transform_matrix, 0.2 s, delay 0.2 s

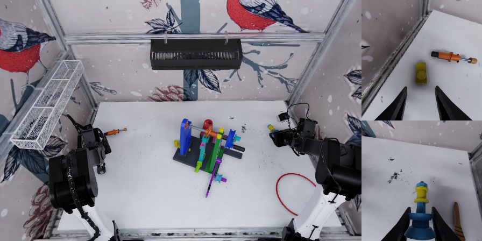R 473 -389 64, 74 18 -65, 23 -97 -1, 40. L 418 455 52, 64 30 -70, 43 -90 1, 51. Camera -126 71 876, 65 0 -76, -1 -100 0
right matrix: 0.632 0.230 0.740 0.473 0.143 -0.973 0.180 -0.389 0.762 -0.008 -0.648 0.064; gripper: 0.040
left matrix: 0.631 0.434 0.643 0.418 0.314 -0.901 0.300 0.455 0.709 0.012 -0.705 0.052; gripper: 0.051

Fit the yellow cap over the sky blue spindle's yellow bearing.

right matrix: 0.630 0.231 0.742 0.474 0.144 -0.973 0.180 -0.390 0.763 -0.006 -0.646 0.065; gripper: 0.035
left matrix: 0.632 0.435 0.641 0.430 0.315 -0.901 0.300 0.460 0.708 0.012 -0.706 0.038; gripper: 0.052
